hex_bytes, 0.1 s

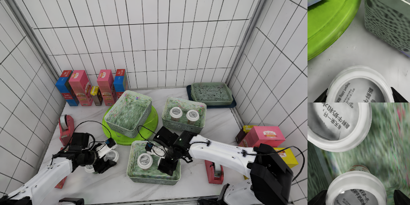R 39 739 281, -24 97 9, 35 0 94, 86. L -225 757 309, 54 78 32, 53 -2 -85, 70. Camera 818, -2 75 66, 100 2 0

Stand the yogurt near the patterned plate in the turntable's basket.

8077FB7E18008008001248177FE7E680080080051F
